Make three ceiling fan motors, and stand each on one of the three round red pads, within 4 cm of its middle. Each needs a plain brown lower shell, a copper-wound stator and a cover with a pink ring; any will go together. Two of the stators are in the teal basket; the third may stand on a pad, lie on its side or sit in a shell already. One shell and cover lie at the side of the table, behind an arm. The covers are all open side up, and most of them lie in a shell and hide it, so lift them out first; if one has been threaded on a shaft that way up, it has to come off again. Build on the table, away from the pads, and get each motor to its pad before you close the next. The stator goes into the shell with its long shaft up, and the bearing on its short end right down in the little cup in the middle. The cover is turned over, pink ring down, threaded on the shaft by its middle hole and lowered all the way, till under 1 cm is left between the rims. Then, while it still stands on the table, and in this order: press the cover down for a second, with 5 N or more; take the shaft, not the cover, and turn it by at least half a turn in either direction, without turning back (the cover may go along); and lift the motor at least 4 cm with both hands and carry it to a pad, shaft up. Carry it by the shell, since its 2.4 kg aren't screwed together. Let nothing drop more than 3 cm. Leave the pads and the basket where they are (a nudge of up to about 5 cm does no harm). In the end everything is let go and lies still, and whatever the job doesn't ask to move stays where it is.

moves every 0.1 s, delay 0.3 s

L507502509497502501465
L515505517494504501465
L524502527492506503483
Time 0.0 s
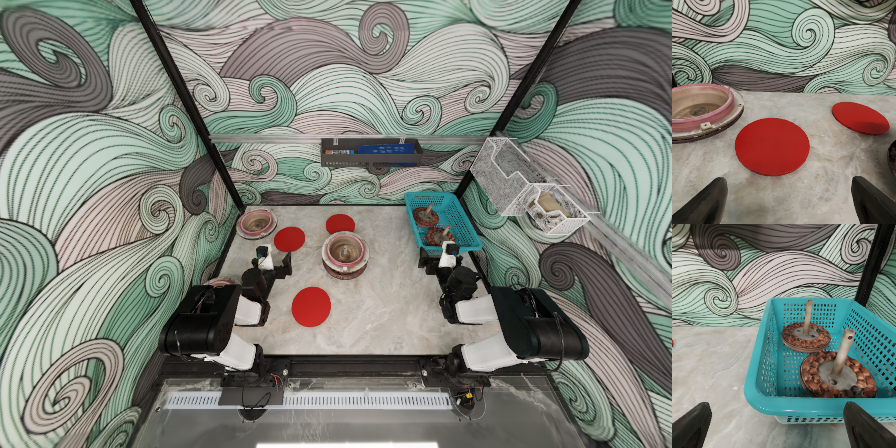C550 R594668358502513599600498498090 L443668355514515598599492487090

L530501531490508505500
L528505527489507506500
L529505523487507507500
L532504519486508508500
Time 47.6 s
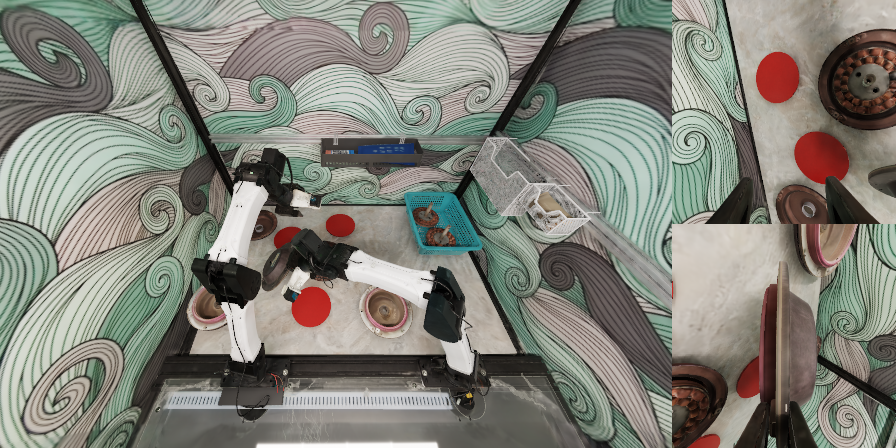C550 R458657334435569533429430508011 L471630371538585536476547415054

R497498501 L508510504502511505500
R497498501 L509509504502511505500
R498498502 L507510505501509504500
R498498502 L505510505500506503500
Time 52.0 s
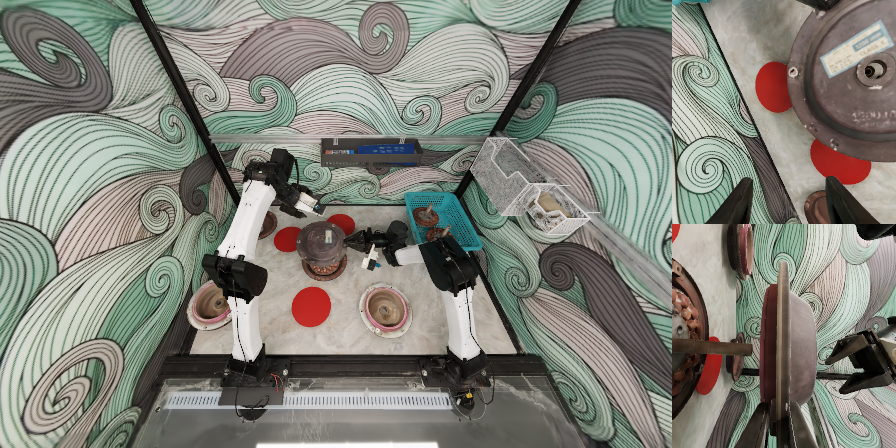C550 R505660359401496491505401488011 L475632371538586534457549424054

R500534504486503496490
R500534504486504496490
R500533504485504496490
R501529504485504496490
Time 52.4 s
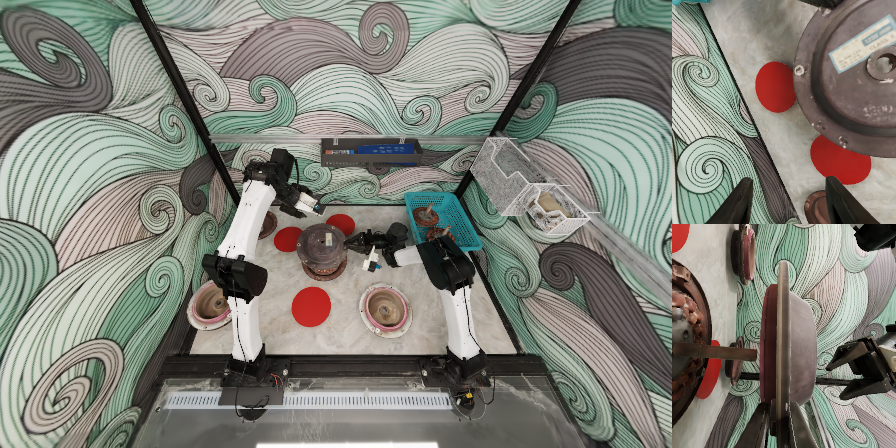C550 R505662359401496489506401486011 L475632371538586534457549424054

R501527504485504496490
R501525504485504495490
R500525505485504495490
R500525505485505495490
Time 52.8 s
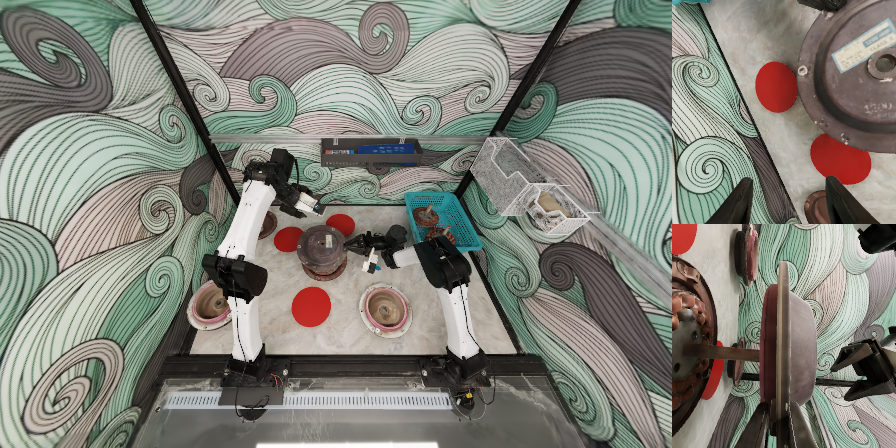C550 R505664358401495488506401486011 L475632371538586534457549424054

R500525505485505495490
R500525505485505495490
R500523505486505496490
R501521504487504496490
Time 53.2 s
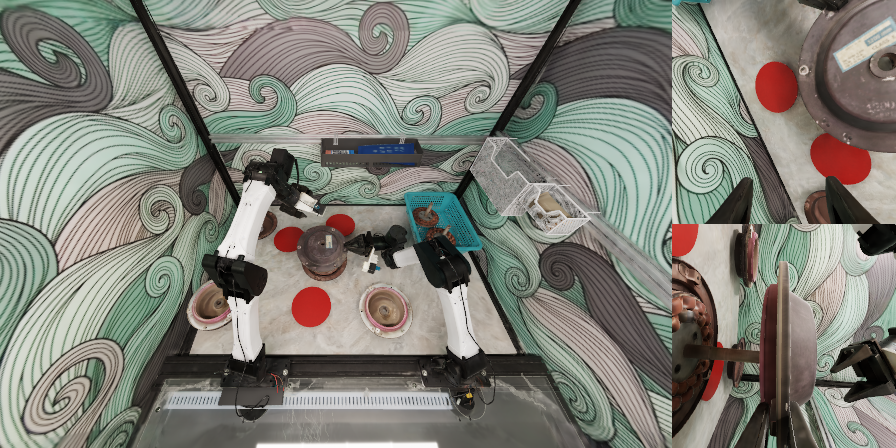C550 R505664358401496488506401486011 L475632371538586534457549424054

R501516502490502497490
R501508499494500498490
R501501498
R500497496
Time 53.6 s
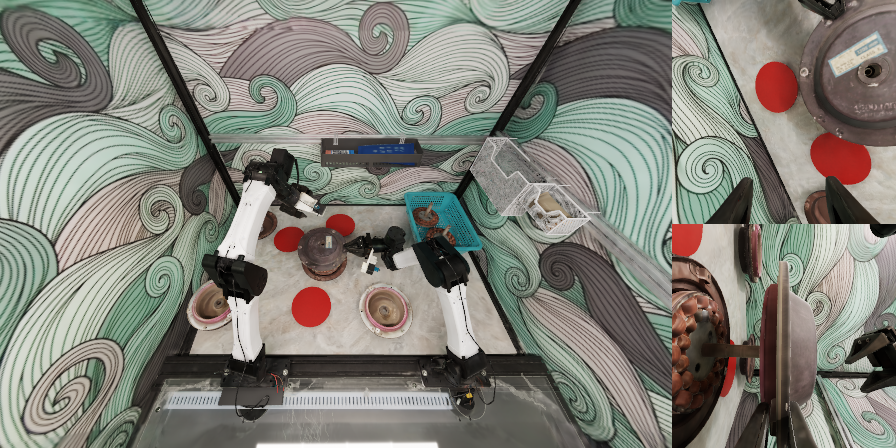C550 R505669360400497493503400495011 L475632371538586534457549424054

R500496496
R501496496502497500490
R501496496
R500496496
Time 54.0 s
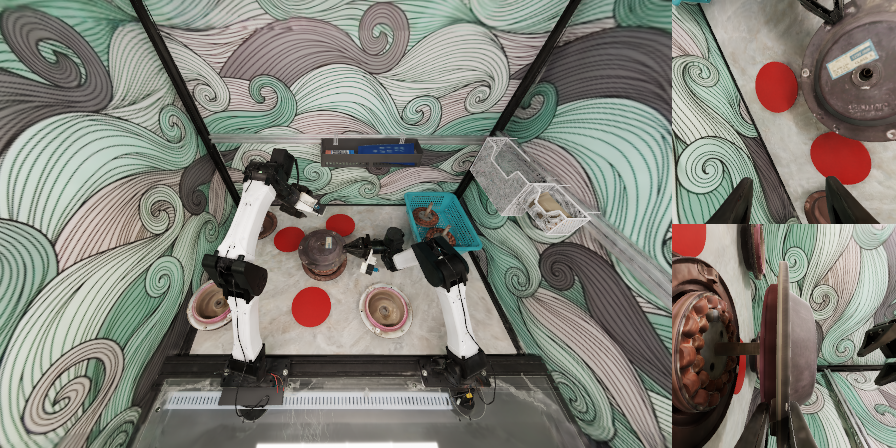C550 R505671361400499495501400500011 L475632371538586534457549424054

R500496497
R500496498
R500496499
R500496500
R500496501
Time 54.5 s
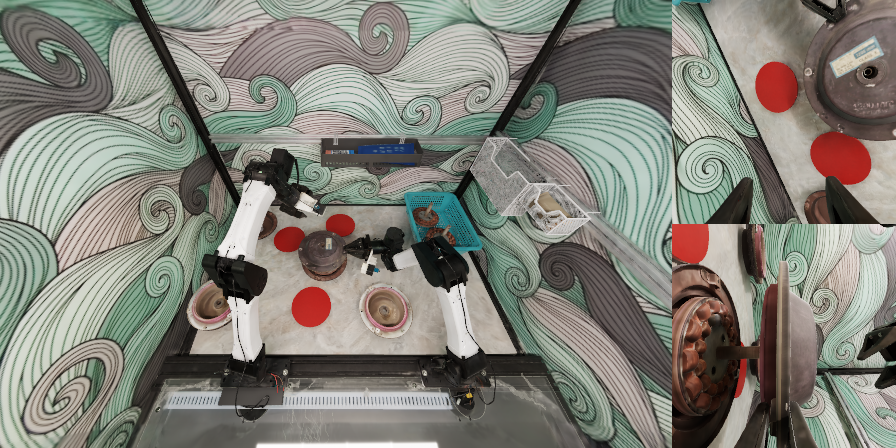C550 R505671360400499492501400500011 L475632371538586534457549424054

R500496501
R500496501
R501493502
R501490504
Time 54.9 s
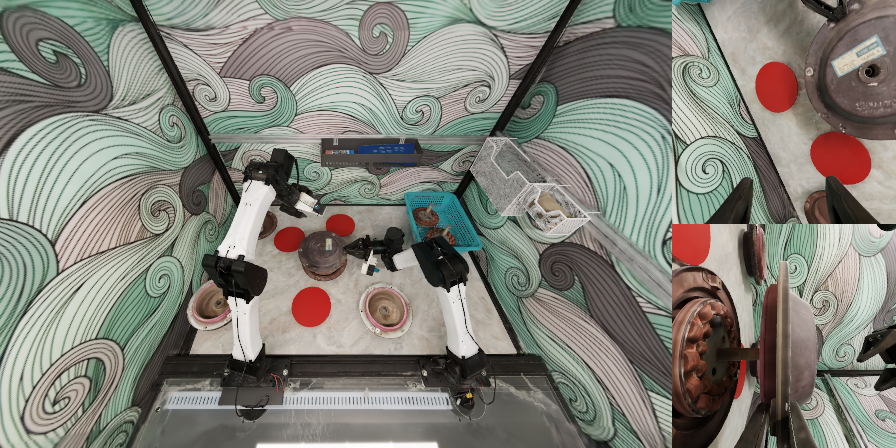C550 R505671359400499492501400499011 L475632371538586534457549424054

R501490504
R501489504
R501489503
R500488503
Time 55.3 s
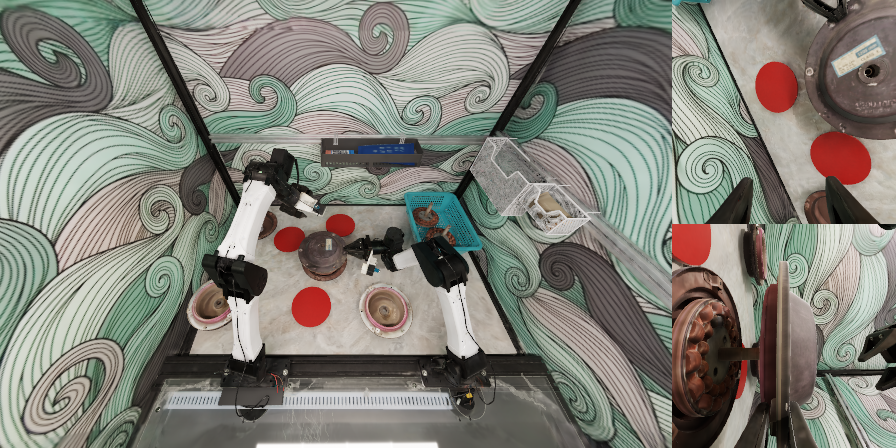C550 R505672360400500492500400500011 L475632371538586534457549424054

R500489503
R500489502
R500490502
R500492502
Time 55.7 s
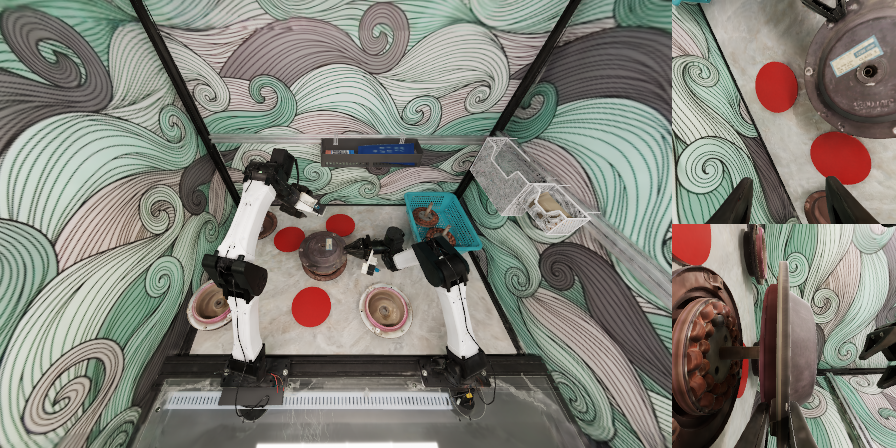C550 R505672360400500492500400501011 L475632371538586534457549424054

R500495502
R500498501
hold
hold
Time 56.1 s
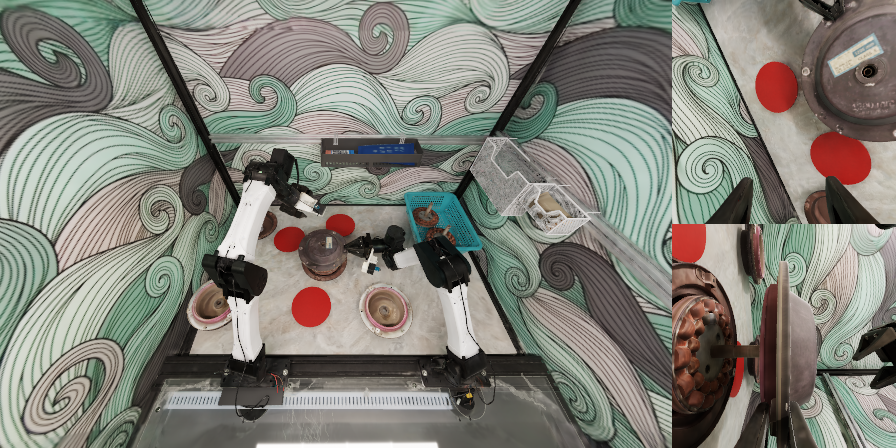C550 R505669360400499492501400498011 L475632371538586534457549424054

hold
R498502499
R498505499
R498508499
R498511499
R498510499
R498513499
R498517499
R498517499
R498520499
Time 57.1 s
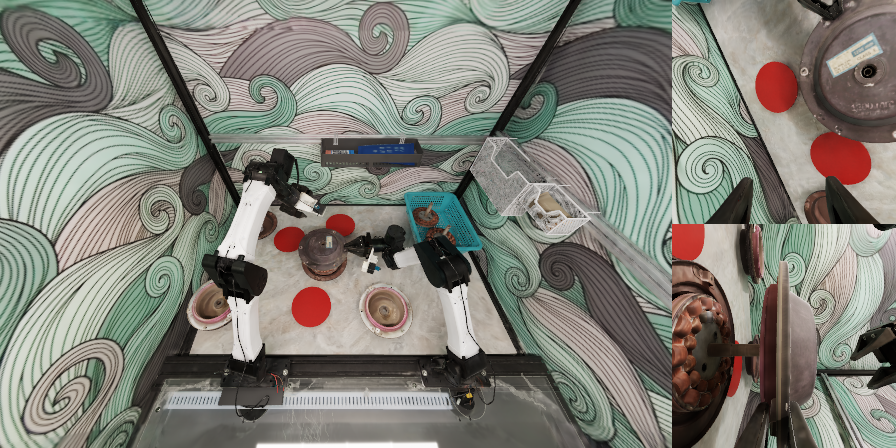C550 R505669360400499492501400498011 L475632371538586534457549424054

R498524500
R498524500
R498525500497500499490
R498524499496500499490
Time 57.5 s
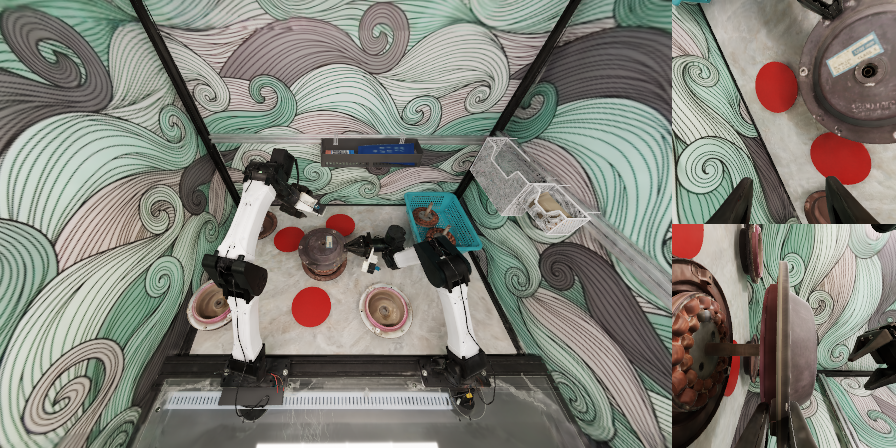C550 R505668360400498492502400496011 L475632371538586534457549424054

R498522499496500499490
R498522499496500499490
R498522499496500499490
R499520499496501499490
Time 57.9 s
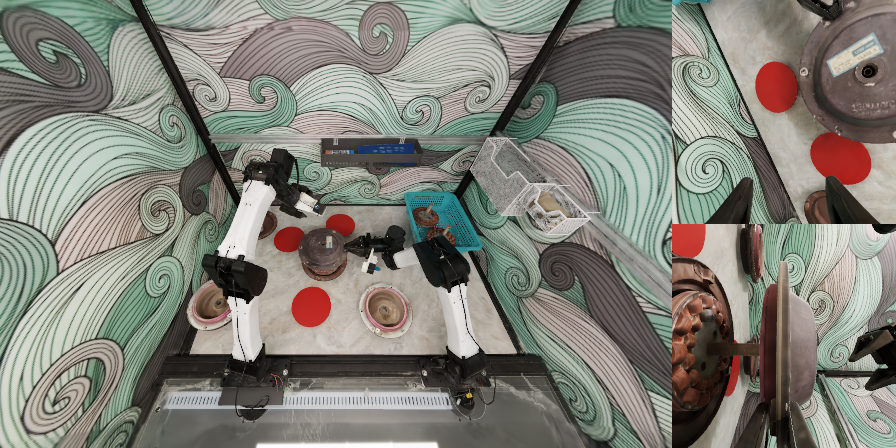C550 R505669360400498492502400495011 L475632371538586534457549424054

R499513500497501499490
R500504500
hold
hold
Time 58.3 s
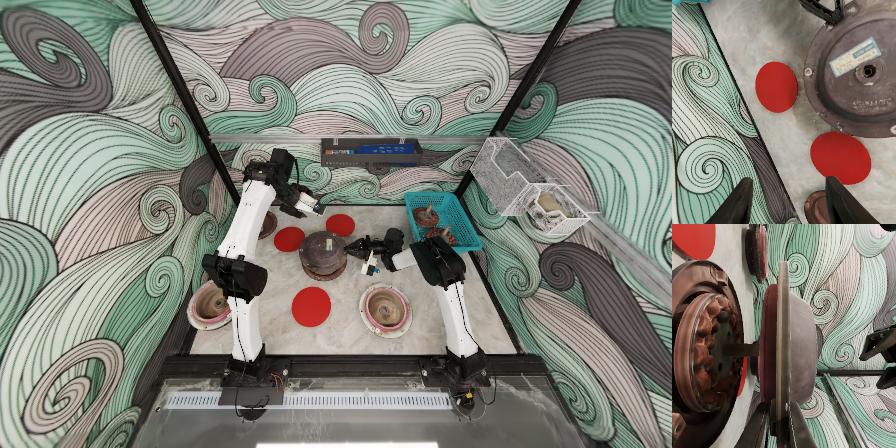C550 R505674360400499492502400498011 L475632371538586534457549424054

R500505501 L504509497498502503500
R500511500 L507518495495503506500
R500517500 L510531489493505511500
R500522500 L511540486491507515500
R500518500 L506536489493506514500
R499515501 L503532490494506514500
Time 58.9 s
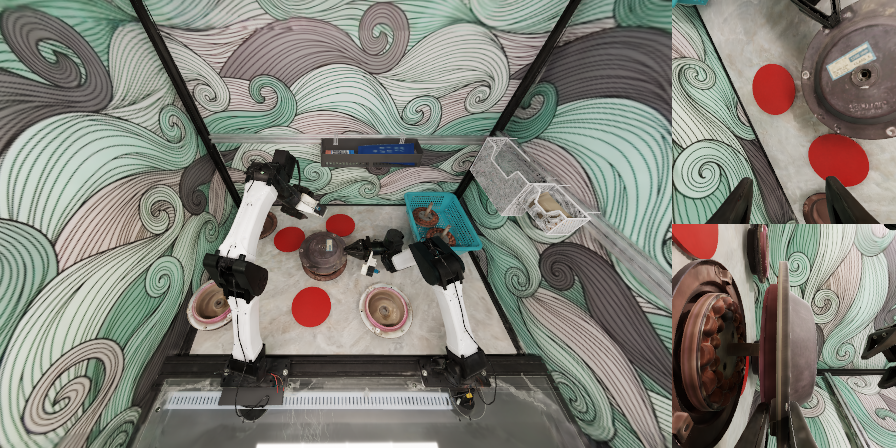C550 R505675360400498492502400497011 L476634370537587531455546424054

R499512501 L502535488494507516500
R499510502 L501532489494506515500
R499512501 L505536486493508516500
R499513501 L505538486493509517500
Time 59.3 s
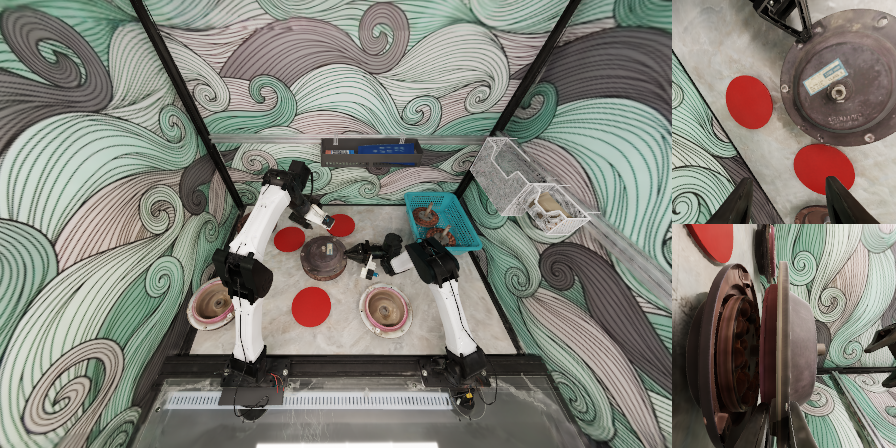C550 R505681360400499493501400500011 L480644365529593521446534423054

R499511501 L503536487493508515500
R500510500500499500490 L505539487492509515500
R500509500499499500490 L506540486492509515500
R500507500499499500490 L504534488493508514500
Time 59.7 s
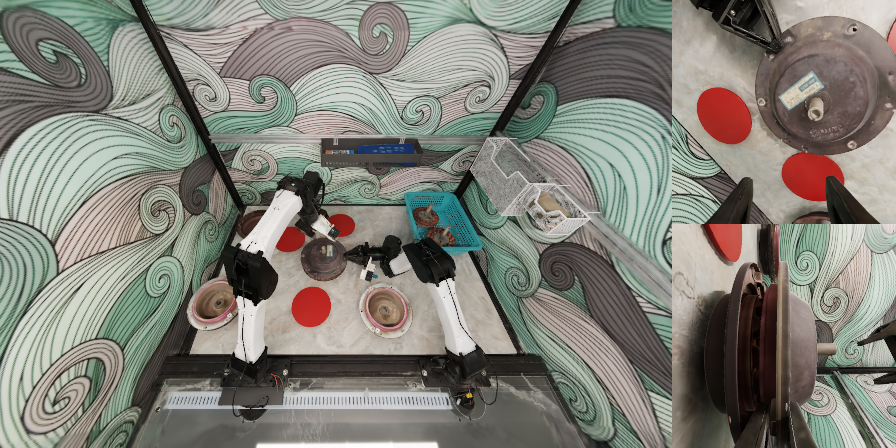C550 R505685360400499493501400500011 L484655360517598511436519426054

R500509498496499499490 L504532488494508513500
R500513497494499498490 L502528489494507512500
R500513497494499498514 L498520492496506510500
R501513497494499498507 L496514495497504508500
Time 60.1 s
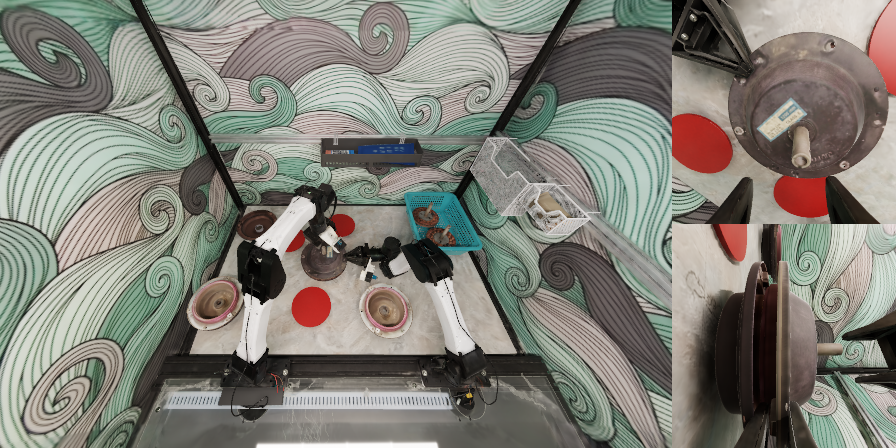C550 R505686360400499493502400499011 L487664356509600503430508429054

R500513497494499497500 L494508496498503506500
R501518496490499496500 L493506497498502505500
R501518497491499496500 L494506497498502505500
R501518497491499496500 L494506497498503505500
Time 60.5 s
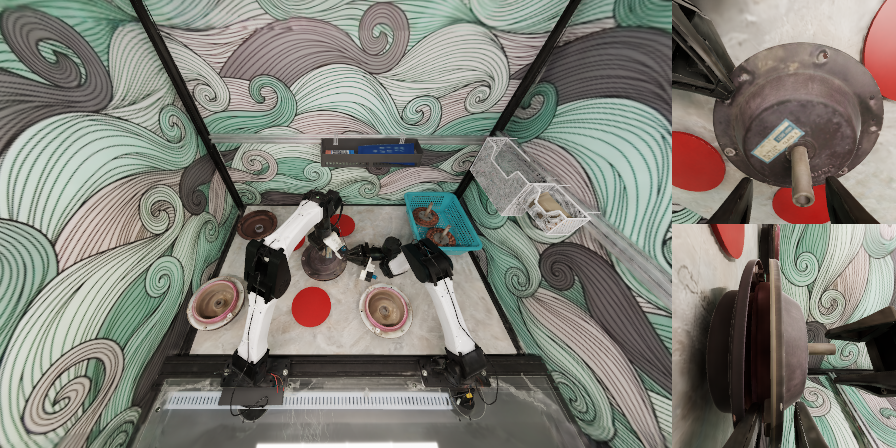C550 R505685360400497493503400496019 L489668354503600500427503432054

R501518497491499496500 L495506497498502504500
R507517497491499496500 L496504497498502503500
R513516499492499497500 L498502497
R517514498491499497500 L499501498
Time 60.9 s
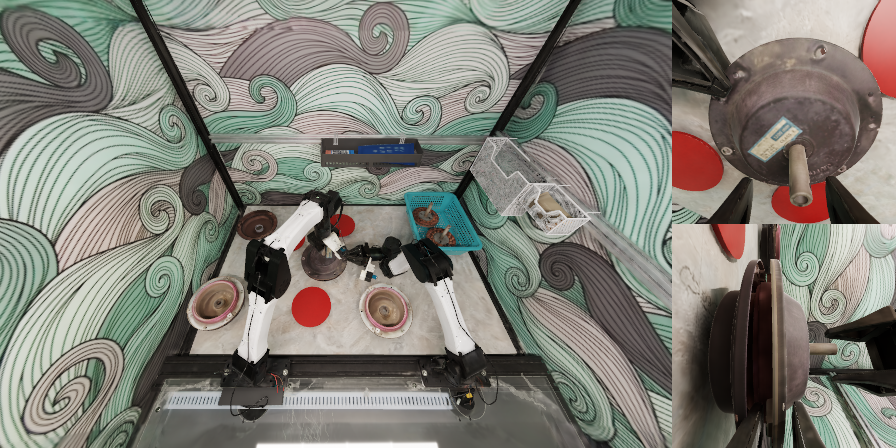C550 R505685361400498493503400496018 L488669354501600500426501432054

R520513497491499497500
R521512498491499497500
R519509497492499497500
R513506494492498497500
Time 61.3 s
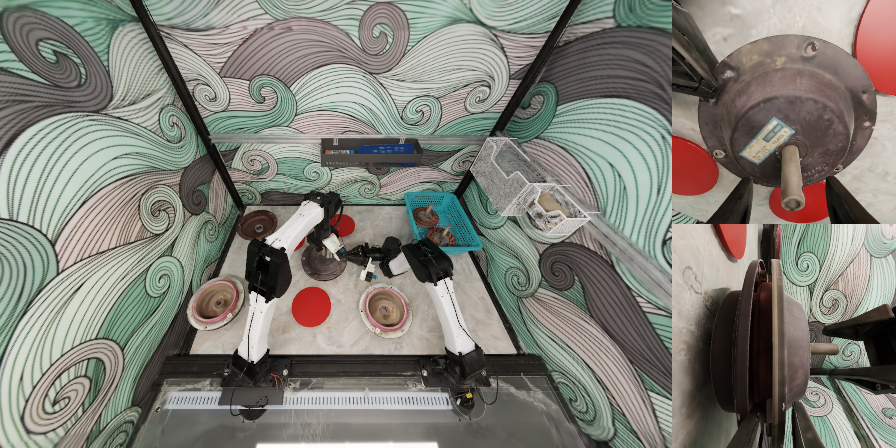C550 R506686361400498493502400496018 L487670354499600499425498433054

R509504492492497497500
R508501492493497498500
R509499493493497498500
R509500494493498498500
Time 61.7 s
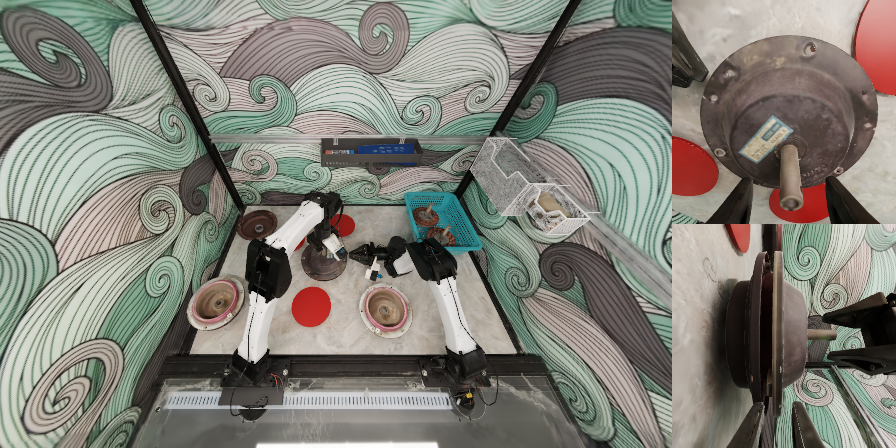C550 R511687362400499495502400498018 L487670354499600499425498434054

R507502493492497498500
R504502493493497498500
R503503492493497498500
R503503493493498498500
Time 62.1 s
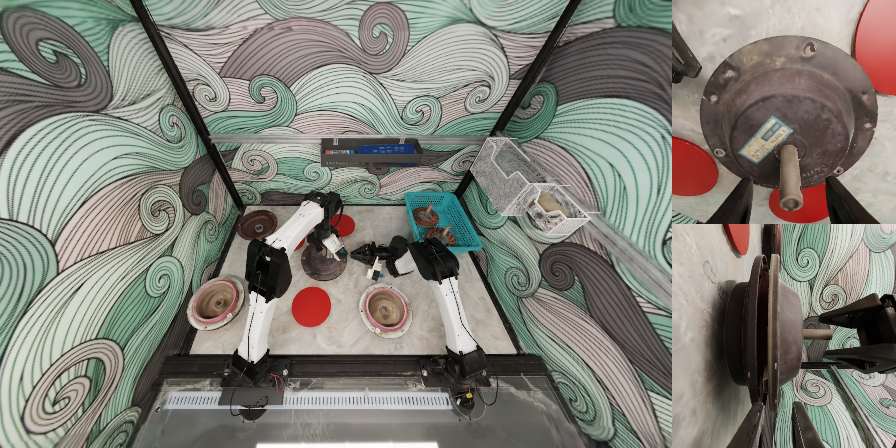C550 R513685362400499495502400497018 L487670354499600499425498434054

R503503493493498498500
R502503495493498498500
R502503497494499498500
R501503498496499499500
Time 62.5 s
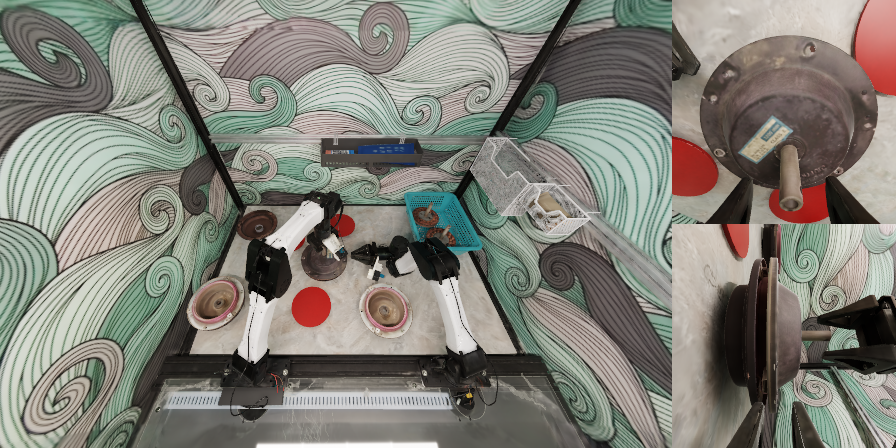C550 R513685361400499494501400498018 L487670354499600498425498434054

R501503499
R500502500
hold
hold
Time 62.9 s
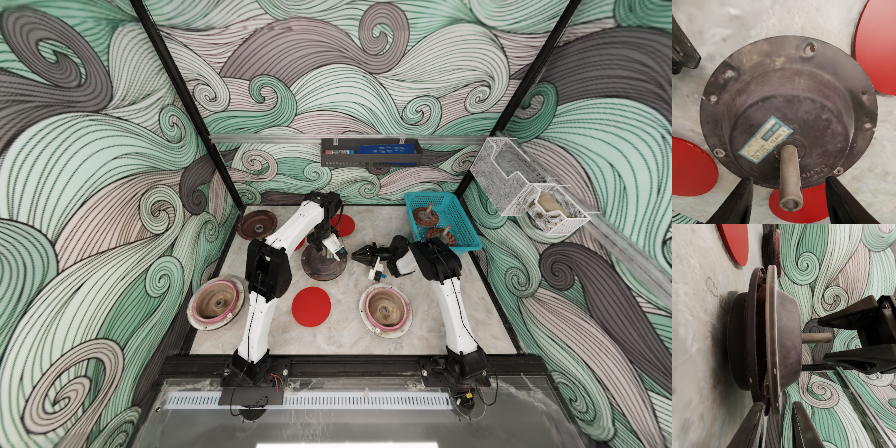C550 R514686360400500492500400503018 L487670354499600498425498434054

hold
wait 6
R504497502501503499540 L501508499500500500484
R507492502501506497540 L501517498500500500484
R509488497501512494521 L501521499501500500492
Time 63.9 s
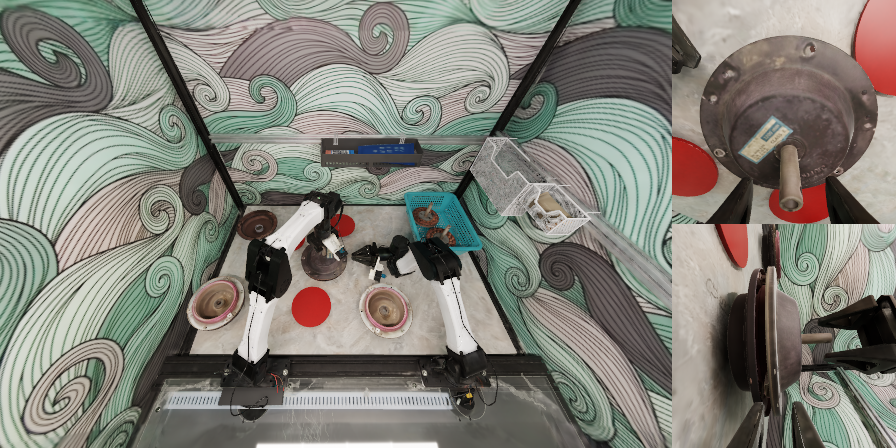C550 R514686360400500492500400503018 L487670354499600498425498434054

R508481493502516492500 L503516503503500499500
R506484487504519489500 L504506508505500498500
R504494484503521487500 L504502509506499497500
R505508480501521484500 L504504508505499498500
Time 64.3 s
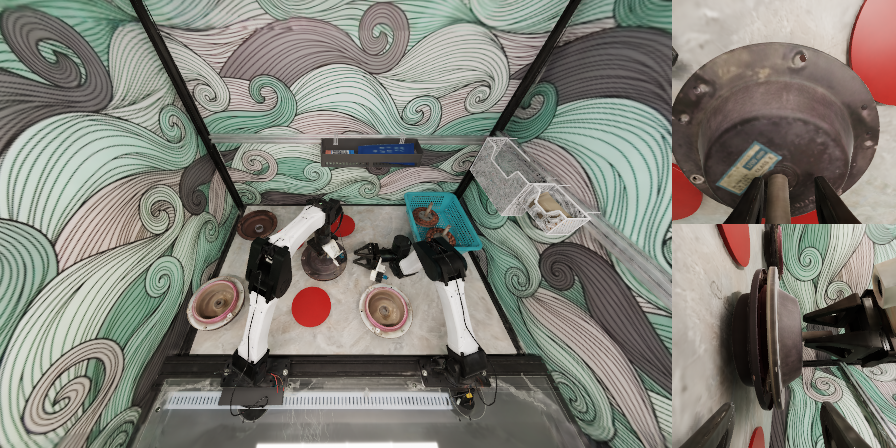C550 R516683358400504499496400505057 L486678351497600494425493434038

R502514478501518484500 L503506508505500498500
R500512485502513487500 L504506508504500498500
R499511490502510489500 L503508507503500499500
R498511492502509490500 L503510507503499499500
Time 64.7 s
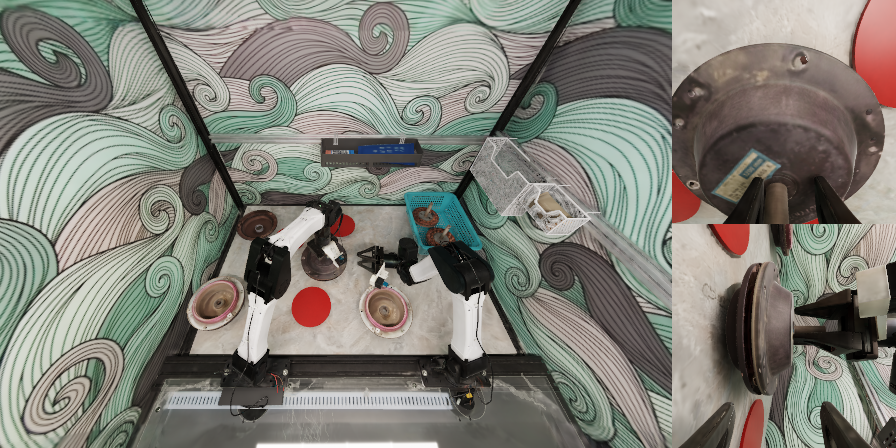C550 R519682353403516519485401505057 L486678351497600495425495434038

R498508491502506492500 L503510507503499499500
R495504494502503495500 L503511507503500499500
R493501499502502497500 L503512507
R491501499 L503513507
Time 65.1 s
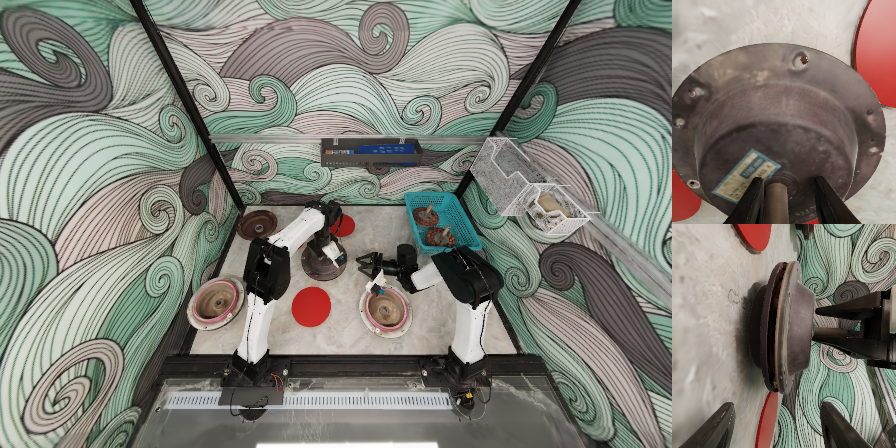C550 R518685350407525528476403507057 L486678351498600496425496434038

R489501499 L503513507
R488501500 L503514507
R488501502 L503515507
R491502501 L503515507
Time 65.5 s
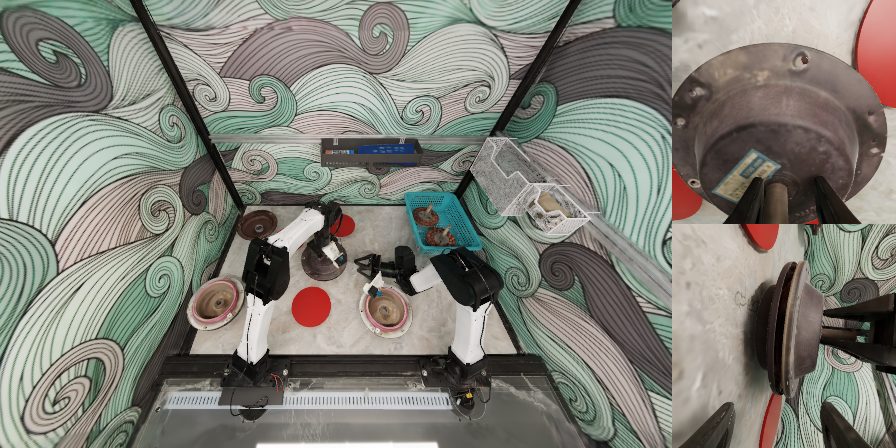C550 R517686350408527529474404507057 L486679351498600497425496434038

R494503500 L503515507
R496503499 L503515507
R496503498 L503515507
R496502498 L503515507
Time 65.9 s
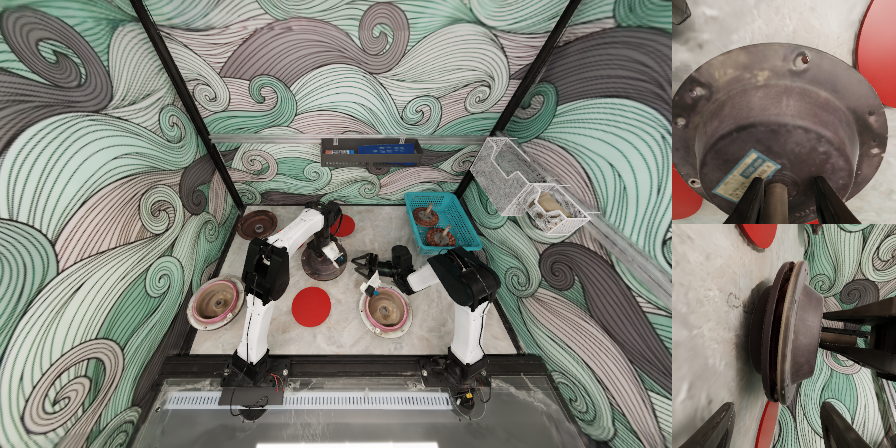C550 R515686351408527530474404506057 L486679351498600497425497434038

R496501498 L503515507
R496501498 L503515507
R498501499 L503515507
L503515507
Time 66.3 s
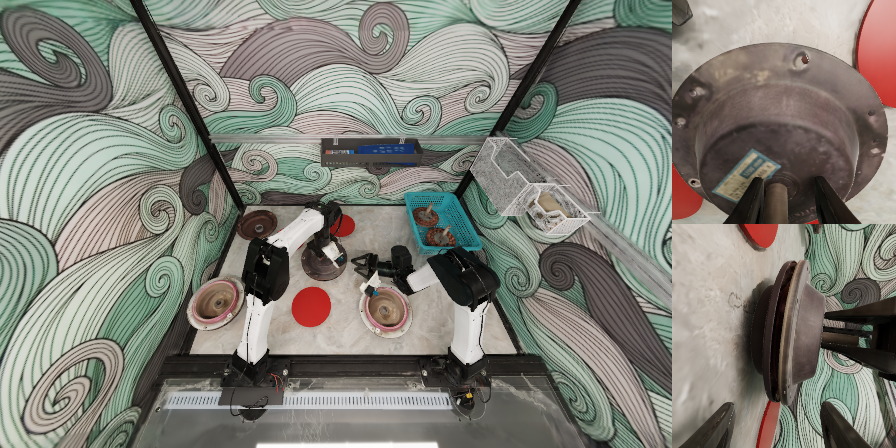C550 R515686351408527530474404506057 L486679351498600497425497434038

L503515507
L503515507
L503515507
L503515507
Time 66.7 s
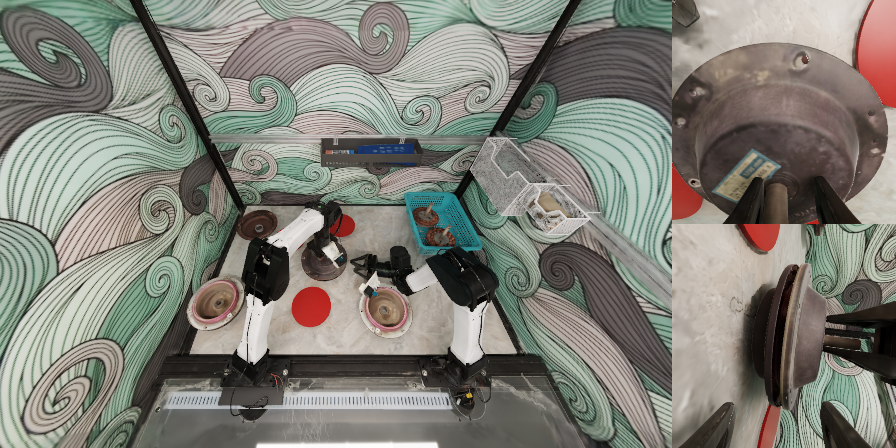C550 R514686351408527530473404506057 L486679351498600497425497434038

L503515507
L503515507
L503515507
L503515507
L503515507
L503515507
L503515507
L503515507
L503515507
L503515507
L503515507
L503515507
L503515507
L503515507
L503515507
L503515507
L503515507
R497503503 L503508507
R494506507 L503501507
R488507508 L503495507
R484507506 L503489508
R488504503 L502483506
R493503502 L501477503
R499502501 L500480501
R500502501 L499487499
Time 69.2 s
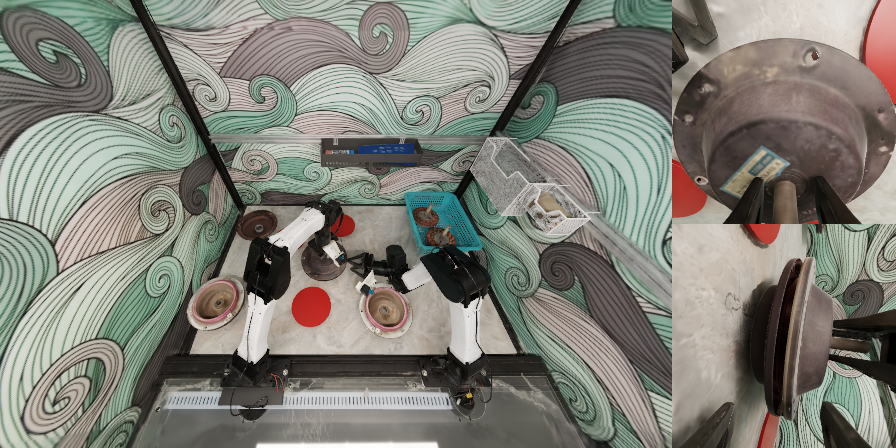C550 R509688353408527529474404505057 L487678353499600498425498434038

R500502500 L498494498
R500502500 L499495499
R500502500 L500495500500500500490
R500502499 L500495500501500500490
